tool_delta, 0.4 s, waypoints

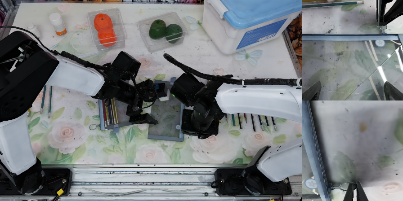R 148 691 270, 1 100 2, 99 0 -14, 6. L 26 685 347, 74 67 -9, -13 1 -99, 89. Camera 704, 2 88 48, 100 -2 0

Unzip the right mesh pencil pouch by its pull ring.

R479500495500498499494 L485503501501493498501
